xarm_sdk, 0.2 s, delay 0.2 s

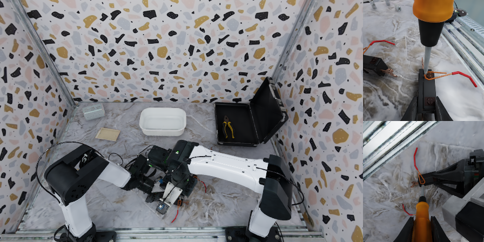R 136 -33 149, 1 -1 -100, 56 83 0, 20. L 151 2 28, -30 -83 -46, -94 33 2, 23. Camera -145 -12 855, 66 -4 -75, -3 -100 3
right.set_servo_cartesian([135.8, -33.1, 149.4, -179.8, 1.2, 145.8])
right.set_gripper_position(186)
left.set_servo_cartesian([151.4, 1.7, 28.1, 177.2, -62.4, -106.8])
left.set_gripper_position(211)

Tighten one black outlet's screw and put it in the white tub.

right.set_servo_cartesian([132.6, -32.2, 148.4, -179.4, 0.3, 145.8])
right.set_gripper_position(0)
left.set_gripper_position(0)
